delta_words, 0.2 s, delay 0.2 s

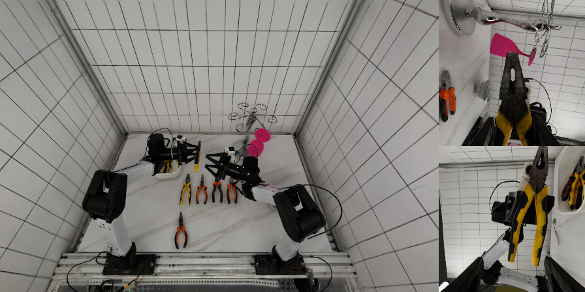R -44 654 462, -94 -7 33, -9 100 -2, 71. L -102 678 538, 98 10 19, 8 -99 12, 41. Camera 899, 0 76 65, 100 0 0

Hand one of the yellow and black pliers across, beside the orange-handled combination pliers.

R up 4 tipaway 2 tipleft 1 open 1 L right 3 up 38 near 9 tipaway 7 cw 3 tipright 3 close 41
